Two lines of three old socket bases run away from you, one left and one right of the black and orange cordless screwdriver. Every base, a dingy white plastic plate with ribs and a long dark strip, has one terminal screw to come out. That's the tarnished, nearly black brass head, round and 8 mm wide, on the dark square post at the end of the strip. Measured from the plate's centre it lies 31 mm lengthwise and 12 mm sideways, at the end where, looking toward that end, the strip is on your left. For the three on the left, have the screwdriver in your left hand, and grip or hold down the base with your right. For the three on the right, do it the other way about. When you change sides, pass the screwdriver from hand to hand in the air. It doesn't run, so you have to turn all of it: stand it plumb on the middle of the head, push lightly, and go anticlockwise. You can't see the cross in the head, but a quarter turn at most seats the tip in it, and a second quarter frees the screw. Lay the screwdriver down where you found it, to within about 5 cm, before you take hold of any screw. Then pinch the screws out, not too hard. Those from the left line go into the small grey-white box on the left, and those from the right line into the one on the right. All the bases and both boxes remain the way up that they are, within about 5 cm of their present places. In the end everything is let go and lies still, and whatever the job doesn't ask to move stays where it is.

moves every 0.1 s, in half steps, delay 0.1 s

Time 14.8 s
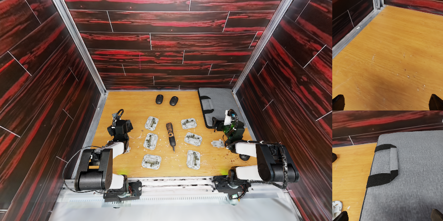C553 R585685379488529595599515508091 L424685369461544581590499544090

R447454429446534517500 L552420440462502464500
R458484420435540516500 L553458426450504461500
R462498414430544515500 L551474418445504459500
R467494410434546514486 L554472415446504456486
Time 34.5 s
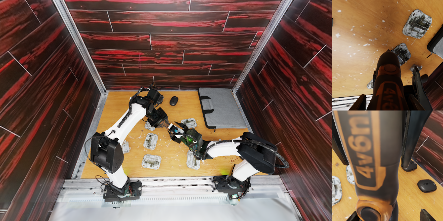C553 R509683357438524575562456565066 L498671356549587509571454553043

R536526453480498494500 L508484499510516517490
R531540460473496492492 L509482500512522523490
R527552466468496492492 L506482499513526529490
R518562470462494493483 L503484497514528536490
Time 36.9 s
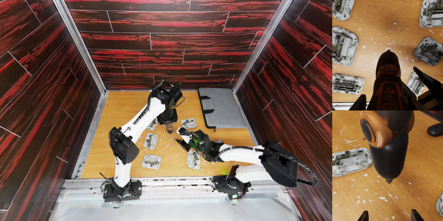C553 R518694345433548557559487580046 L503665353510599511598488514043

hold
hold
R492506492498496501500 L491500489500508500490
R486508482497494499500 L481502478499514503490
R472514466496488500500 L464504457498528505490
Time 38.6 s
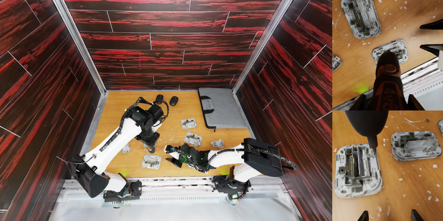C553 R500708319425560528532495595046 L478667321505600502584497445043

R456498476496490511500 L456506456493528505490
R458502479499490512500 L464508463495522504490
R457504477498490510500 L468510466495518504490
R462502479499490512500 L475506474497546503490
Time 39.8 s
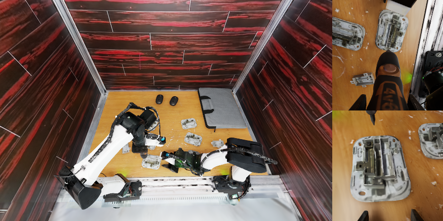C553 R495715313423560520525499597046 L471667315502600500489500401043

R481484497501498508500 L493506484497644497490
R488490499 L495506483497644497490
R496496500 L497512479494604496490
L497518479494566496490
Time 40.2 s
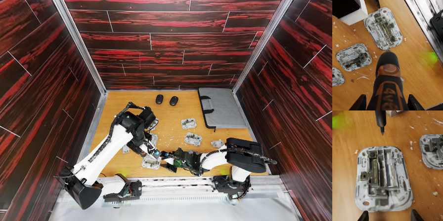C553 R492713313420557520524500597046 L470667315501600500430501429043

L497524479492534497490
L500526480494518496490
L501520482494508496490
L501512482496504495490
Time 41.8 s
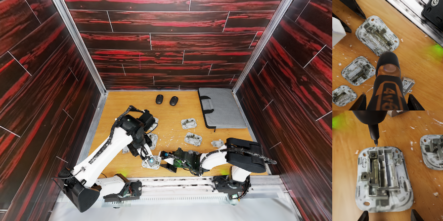C553 R492713313420557520524500597046 L470671313502600497420500440043

hold
R488504499500498500500 L504500494497504499490
R477506497500494500500 L509500490497508499490
R477504497500494500500 L509500490497508499490
R479502496500492500500 L506502493497506499490
R482500495502492499500 L504504494
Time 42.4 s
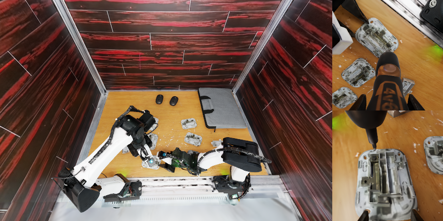C553 R489713313420557518523501597046 L470670312503600496419500442043

R482504495502492499500 L503506497
R485506496501494497500 L503506497
R493514494501494497500 L504506500
R498518496 L504506500
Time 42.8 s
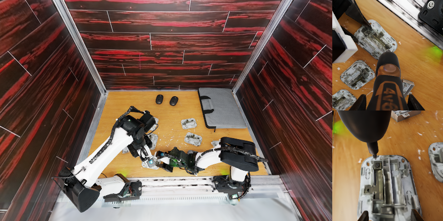C553 R486713313419556516521501598046 L470671311502600494419498442043

R500520496 L507506501
R499510498 L508502503
L508500503
R499496498 L508500503
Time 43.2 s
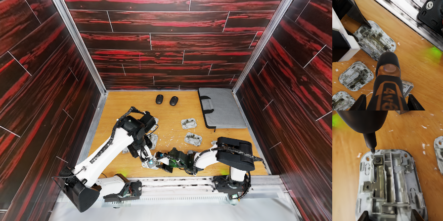C553 R486716312420558515520502598046 L470672311502600494419498442043

L506500504
L506500504
L503500503
hold
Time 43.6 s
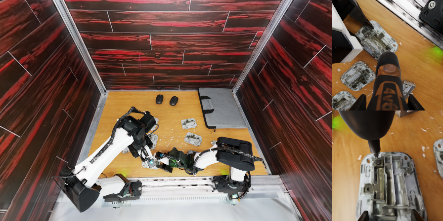C553 R486716312419557516519501598046 L471672311503600495418499443043

R504504498
R504504498
R504506498
R504506498
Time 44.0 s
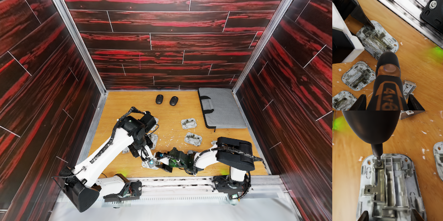C553 R486716312419557515519500598046 L471672311503600495418499443043

R504504498
R502504499
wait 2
R508512499499502494500 L500500500501502502490
R514522498498502490500 L502502499
R524536496497502484500
R533548496496502480500 L500504500
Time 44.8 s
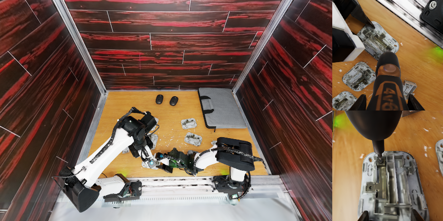C553 R486717311420558515518500598046 L471672311503600495417499444043

R533548496495502478500
R539556494495502474500
R545562493494502472500
R549566492493502470500
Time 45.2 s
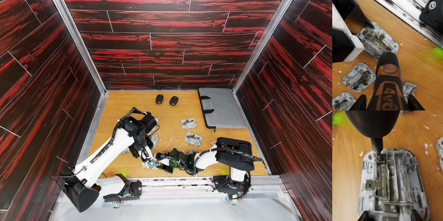C553 R486717311420558515518500598046 L471673311503600495417499444043

R552572490493502468500
R555576491493502464500 L499502503501502502490
R559580489492502462500
R562584488491502460500
R562584488491502460500
R562584488491502460500
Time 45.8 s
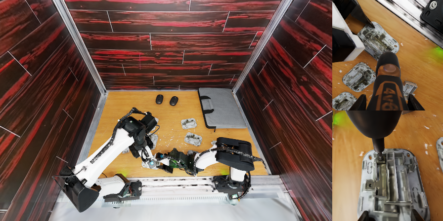C553 R486717311420558515518500598046 L471673311502600495417499444043

R562584488491502460500
R562584488491502460500
R562584488491502460500
R562584488491502460500
R562584488491502460500
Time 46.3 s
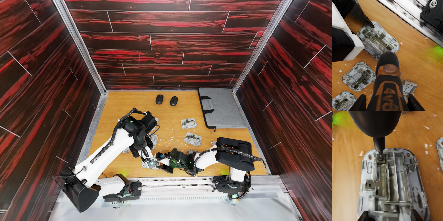C553 R486717311420558515518500598046 L471673311502600495417499444043

R562584488491502460500
R562584488491502460500
R562584488491502460500 L500502500
R562584488491502460500 L500504500
R562584488491502460500 L500506500496500502490
R562584488491502460500 L501506502
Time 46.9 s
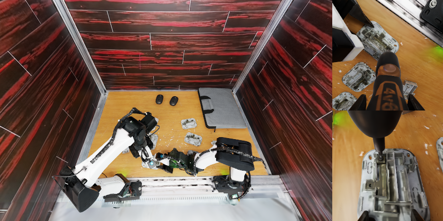C553 R486717311420558515518500598046 L471673311502600495417499444043

R562584488491502460500 L501504502
R562584488491502460500 L501504502496498502490
R562584488491502460500 L501504502
R562584488491502460500 L501506502495498504490
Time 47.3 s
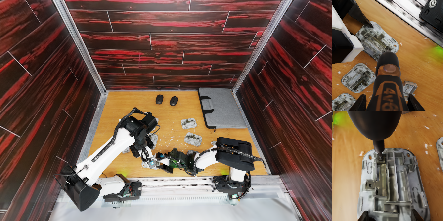C553 R486717311420558515518500598046 L471674311501600494417498445043

R562584488491502460500 L501506502
R562584488491500460500 L501506502
R562584488491500460500 L499506498495498504490
R562584488491502460500 L498508496495498504490
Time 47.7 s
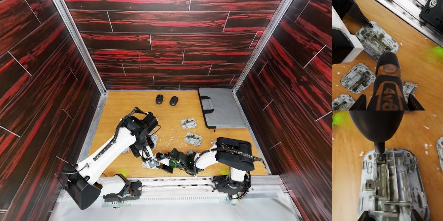C553 R486717311420558515518500598046 L472674312500600494417497445043

R562584488491502460500 L498508495495498504490
R562584488491502460500 L495508493495498504490
R562584488491502460500 L495508493495498504490
R562584488491502460500 L496508495495498504490
R562584488491502460500 L496508495495498504490
R562584488491502460500 L496508495495498504490
R562584488491502460500 L496508495495498504490
R562584488491502460500 L496508495495498504490
R562584488491502460500 L496508495495498504490
R562584488491502460500 L496508495495498502490
R562584488491502460500 L496508495495452504490
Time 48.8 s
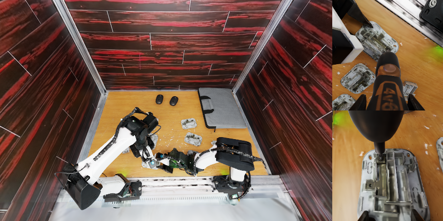C553 R486717311420558515518500598046 L472674312500600494417497445043

R562584488491502460500 L496508495496404506490
R562584488491502460500 L496508495497366508490
R562584488491502460500 L495508493498344510490
R562584488491502460500 L494508492498336510490
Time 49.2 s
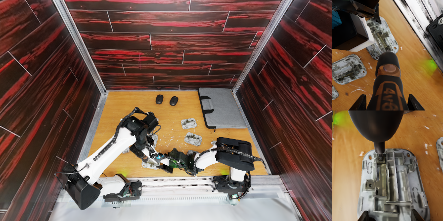C553 R486717311420558515518500598046 L472674312501600495454496411042

R562584488491502460500 L494508492498330510490
R562584488491502460500 L494508492497328508490
R562584488491500460500 L493506490497326508490
R562584488491500460500 L493506490497326508490
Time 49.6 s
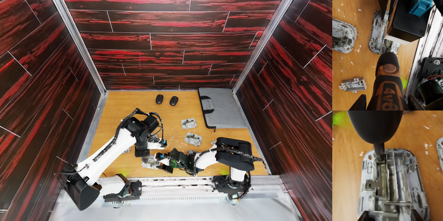C553 R486717311420558515518500598046 L473675313501600498532498405042

R562584488491502460500 L495506489497324508490
R562584488491502460500 L495506489499326507490
R563584490491502460500 L497506488499326507490
R562584488491502460500 L497506488499324507490
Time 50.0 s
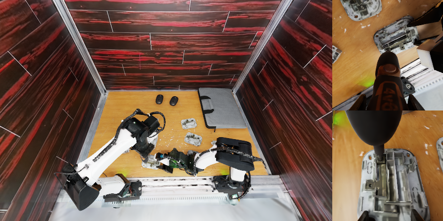C553 R486717311420558515518500598046 L472675314498600501591502459042

R562584488491502460500 L500506489498324505490
R562584488491502460500 L500506491495372504490
R562584488491502460500 L501508493495418502490
R562584488491502460500 L503510492494456501490
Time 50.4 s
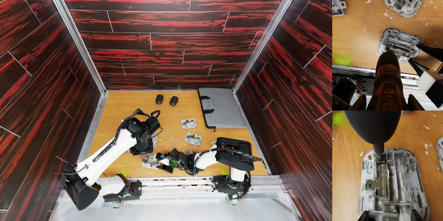C553 R486717311420558515518500598046 L471674314496600501597503524042

R562584488491502460500 L504512494494476501490
R562584488491502460500 L504512494494486501490
R562584488491502460500 L504512494494492501490
R562584488491502460500 L504512494494494501490
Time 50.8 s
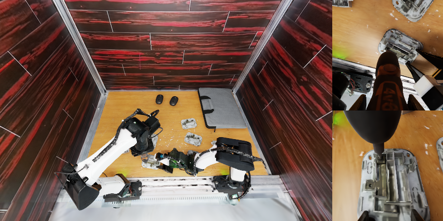C553 R486717311420558515518500598046 L471674314496600501595503532042

R562584488491502460500 L504512494494496501490
R562584488491502460500 L504512494494496501490
R562584488491502460500 L504512494494474501490
R562584488491502460500 L504512494495452502490
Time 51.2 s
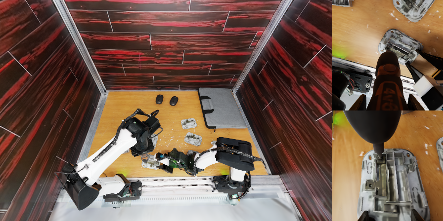C553 R486717311420558515518500598046 L471674314496600501594503535042

R562584488491502460500 L504502498497462499490
R562584488491502460500 L505492502501480497490
R562584488491502460500 L507482506504498494490
R562584488491502460500 L507474510508508492490
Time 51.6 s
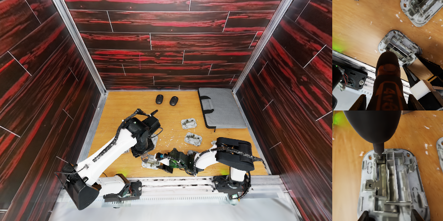C553 R486717311420558515518500598046 L471674314496600501588503547042

R544560491494502472500 L507464510508508492490
R525536498496502482500 L506456508508506492490
R509512500499502494500 L505450507509504491490
R495490504501500502500 L502450504509504491490
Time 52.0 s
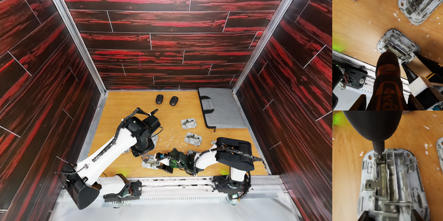C553 R486717311420558515518500598046 L471671314497600502589502545042

R495474504 L499452503508502494490
R495458504 L498452501508502494490
R501448506500504500500 L500458515508506492490
R500442509500508500500 L502466530508508494490
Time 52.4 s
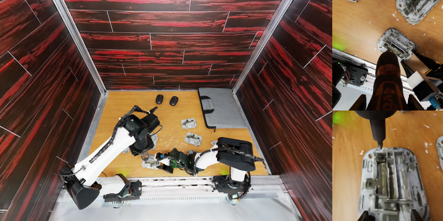C553 R487715311421559515518500598046 L471667314498600502590501544042

R496438517499514498500 L505472557508516492490
R498444525498520495500 L507474580509520491490
R495456537497526493485 L507474595511526491490
R492466545496530491485 L511474604515530489490
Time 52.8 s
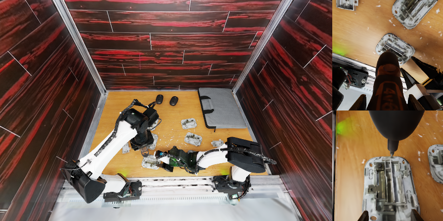C553 R486708313422560518523501597039 L471667322498600500592502539042

R491478548496530491492 L513474599515532489490
R489484555496530491487 L513474599515534489490
R490494561495532489487 L512476602515534489490
R490502561494532487494 L511476600515532489490
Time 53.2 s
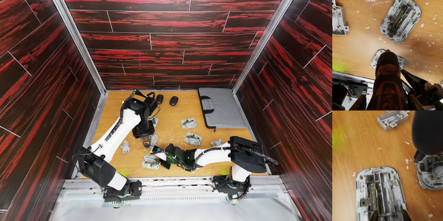C553 R483706318426563524532501595019 L472667336500600500596500527042

R489508568495534485488 L509478601515532489490
R489510568495536485488 L509476594513530490490
R494508555497530488500 L507474571514524492490
R500518550497528488500 L505472557514520492490
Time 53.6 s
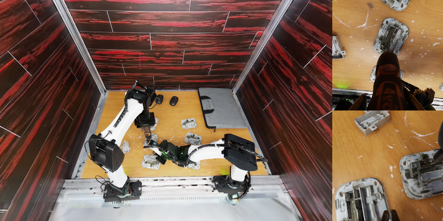C553 R480707326433567532544501590005 L473669350502600501599498515042

R502526545497526488500 L503472542512518493490
R499524542497524493500 L502470539512514493490
R502520539498522495500 L502472530515548494490
R501514532500518496500 L502472519515576494490
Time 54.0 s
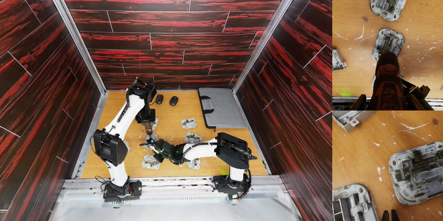C553 R480713329440571535551501586005 L474669354503600501600497505042

R500506529501516497500 L502472514515584494490
R498498525502514499500 L500472515517604495490
R500492524503512501500 L500472515517624495490
R499490522503510501500 L500472515519642494490
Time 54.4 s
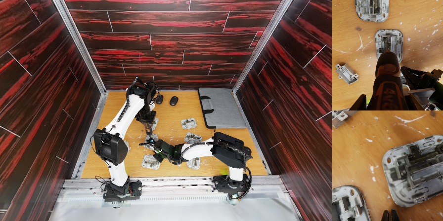C553 R480715330442572537554500584005 L474669353504600500591496459042

R499490522503510501500 L502472514519650494490
R498490521503508501500 L504472514519656494490
R498490521503508501500 L504472514521658493490
R499490518501508502500 L504472514518660492490
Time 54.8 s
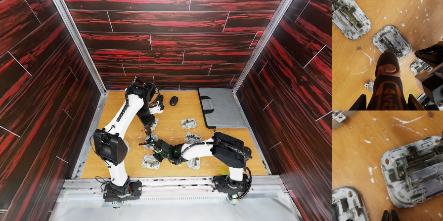C553 R480714331442572538555500584005 L474669353504600498541496409042

R502494510 L504472514518660492490
R503500503 L506472513518660492490
R504502500 L506472513518660492490
L508476514514618492490
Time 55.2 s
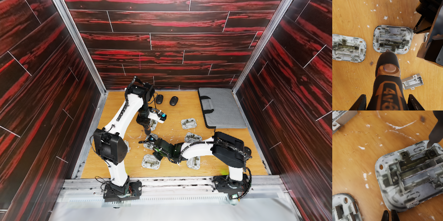C553 R480714333443572540557500582005 L473669352504600496466498406042

L509482516509574491490
L511486515506540493490
L511490515504522494490
L511488515504512494490
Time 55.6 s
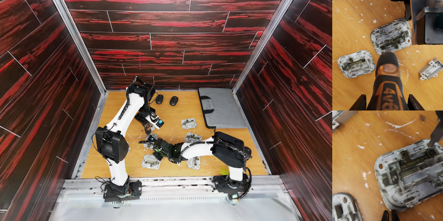C553 R480714333443572540557500582005 L473671354503600494440497420042

L509482511506506493490
L509476509508504494490
L508472508510504493490
L506472508510502493490
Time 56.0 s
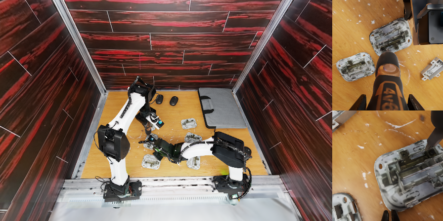C553 R480714333443572540557500582005 L473672354502600493439496421042

L506470508509502491490
L506470508509502491490
L506474508508502494490
L505480502507502495490
L504488498
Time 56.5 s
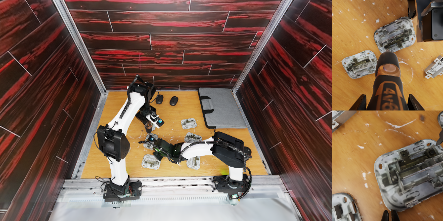C553 R480714333443572540557500582005 L474670356504600496438499422042

L500492496
L500492496
L501492497
L499492498
